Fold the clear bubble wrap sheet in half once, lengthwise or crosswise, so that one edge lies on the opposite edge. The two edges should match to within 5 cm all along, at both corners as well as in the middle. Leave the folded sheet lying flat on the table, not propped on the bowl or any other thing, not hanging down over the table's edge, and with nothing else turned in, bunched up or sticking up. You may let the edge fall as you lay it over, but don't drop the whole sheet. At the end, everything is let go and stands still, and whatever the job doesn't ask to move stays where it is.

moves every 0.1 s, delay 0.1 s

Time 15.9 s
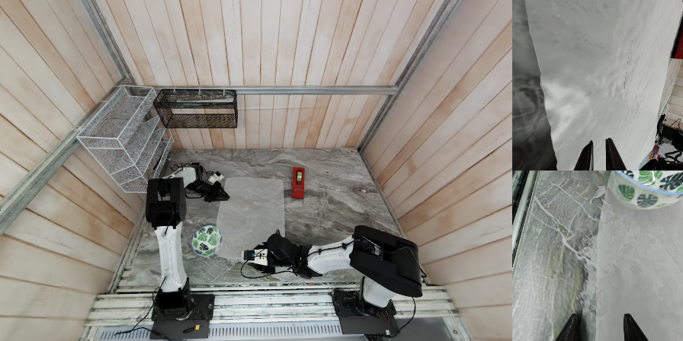C551 R495695297424563515504482598040 L468695365577564499564423499010

R504505499 L499505499
R504505499 L499505498
R504505499 L499504499
R504505499 L499504499
R504505499 L499504499
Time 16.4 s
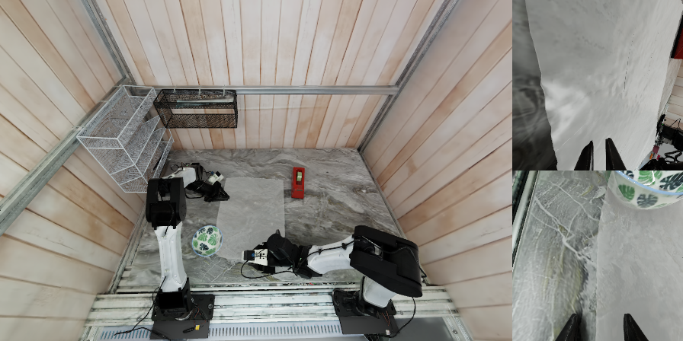C551 R495695297424563515504482598040 L468695365577564499564423499010

R504504499 L499503499
R504504500 L499503499
R503504499 L499503499
R503504500 L499503499
R503504500 L499503499
R503504500 L499503499
R503504499 L499503499
R503504500 L498503499
R503503499 L499503499
R503504499 L499503499
R503503499 L499503499
R503505499 L498505499
R503507499 L499507499
R502506499499500499460 L499507499
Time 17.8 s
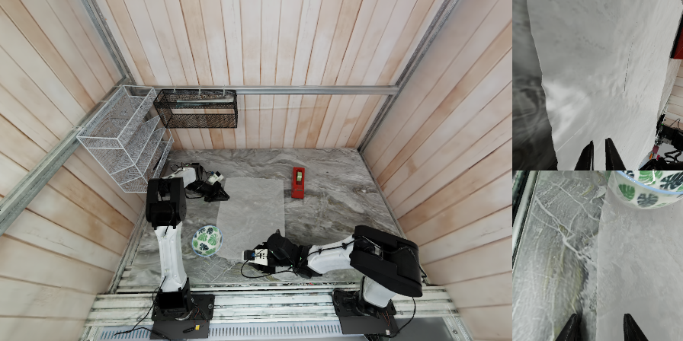C551 R495695297424563514504482598040 L468695365577563499563423499010

R502506499499500499460 L499506499
R501504501501501499483 L499506499
R499504498500500500492 L498506499
R499504498500500500492 L498506500
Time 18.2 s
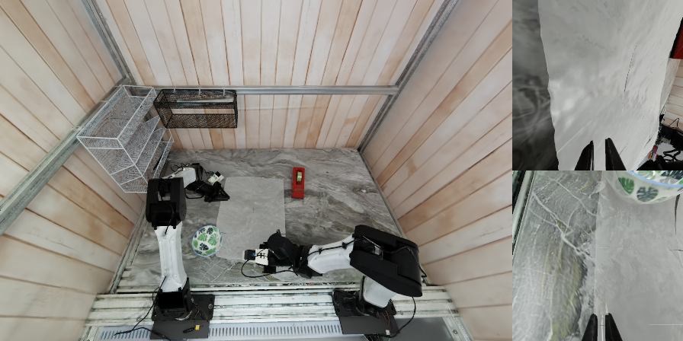C551 R496696298424564515505483598009 L468695365578563499563422500010

R500503498500500500492 L498506500
R500503499 L498506500
R500503499 L498506500
R500503499 L498506500
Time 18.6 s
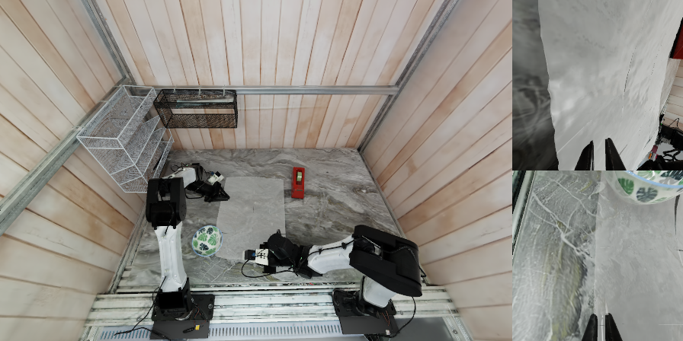C551 R496696298424563515505483598009 L468695365578563499563422500010

R500503499 L498506500
R500503499 L498506499
R500503499 L498506500
R500503499 L498506500
R500503499 L498506500
R500503499 L498506500
R500503500 L498506499
R500503499 L498506500
R500503499 L498506500
R500503499 L498506500
R498492501500500499509 L498506500
R496481502 L498506500
R496466506 L498506500
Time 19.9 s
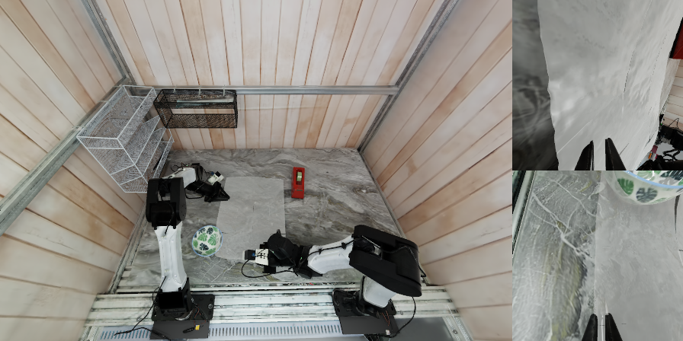C551 R496696298425565514504483598009 L468695365578563499563422500010

R496452509 L498506499
R494441511501499504500 L498506500
R489432514502499508500 L497506500
R487427519502499510500 L497507500
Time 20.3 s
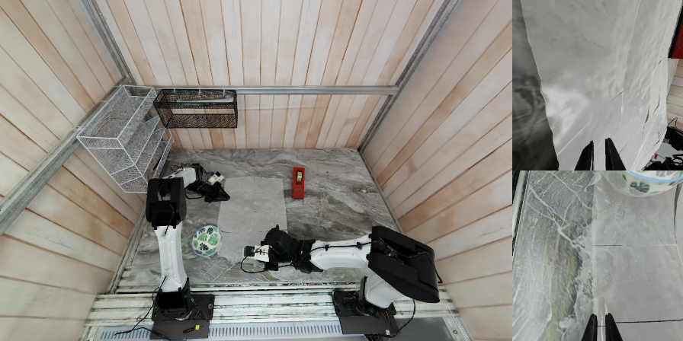C551 R499689300432572513503485599009 L469695365578562498562422500010

R486426522503499511500 L497507500
R485424528504499512500 L497506500
R484433524505500513500 L497506500
R483430528507500514500 L497506500
